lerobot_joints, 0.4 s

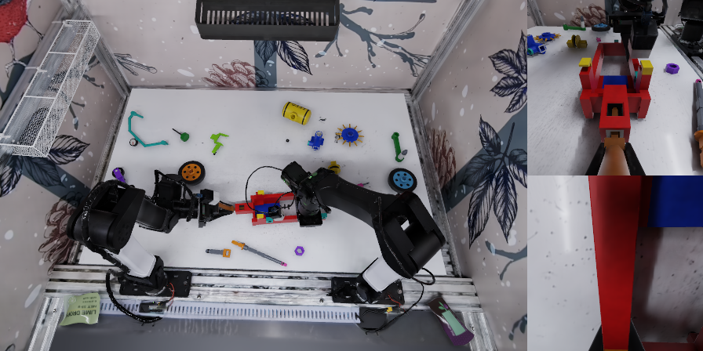R joints 41 95 56 -52 1 -56, 203 -132 27, 0 0 -100, 99 11 0, 12. L joints -10 97 15 40 69 40, 216 107 51, 10 -96 -26, -99 -11 0, 15. Camera -100 -22 908, 45 3 -89, 4 -100 -1
{"right_j1.pos": 40.7, "right_j2.pos": 94.6, "right_j3.pos": 55.7, "right_j4.pos": -52.2, "right_j5.pos": 0.8, "right_j6.pos": -55.8, "right_grip.pos": 13, "left_j1.pos": -9.5, "left_j2.pos": 97.0, "left_j3.pos": 15.5, "left_j4.pos": 39.5, "left_j5.pos": 69.0, "left_j6.pos": 40.3, "left_grip.pos": 17}

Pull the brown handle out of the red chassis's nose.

{"right_j1.pos": 40.4, "right_j2.pos": 96.0, "right_j3.pos": 54.6, "right_j4.pos": -50.4, "right_j5.pos": 1.7, "right_j6.pos": -56.1, "right_grip.pos": 0, "left_j1.pos": -2.3, "left_j2.pos": 94.1, "left_j3.pos": 18.5, "left_j4.pos": 17.0, "left_j5.pos": 73.6, "left_j6.pos": 57.1, "left_grip.pos": 0}
